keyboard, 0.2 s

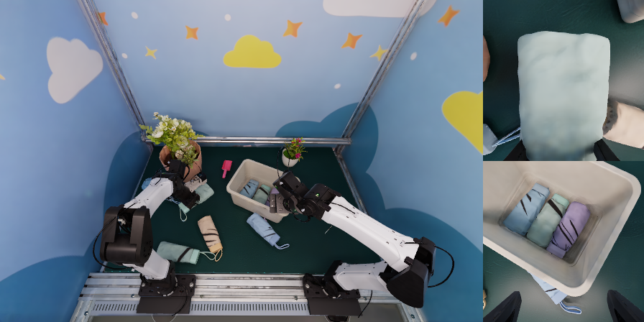R 171 676 383, -8 86 50, 100 6 6, 82. L -205 787 465, 25 93 27, 73 0 -68, 50. Camera 882, 1 75 66, 100 -1 0

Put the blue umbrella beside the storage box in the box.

R> d8 f14 s23 i2 q6 L> x40
